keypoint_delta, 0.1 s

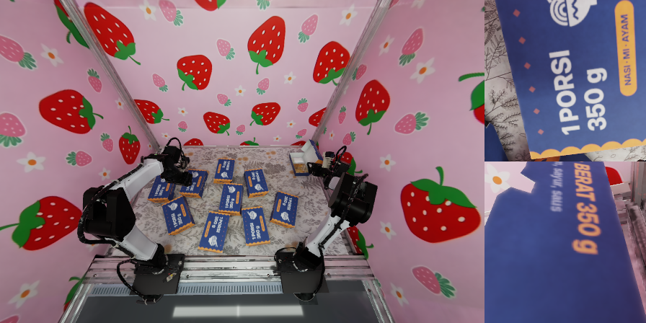R 432 695 547, -15 43 89, 96 27 3, 74. L -316 682 419, 5 98 20, 98 0 -22, 74. Camera 800, 0 77 64, 100 0 0

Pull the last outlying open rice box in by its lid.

R502499501498497503508496502 L500500500505500499496501501
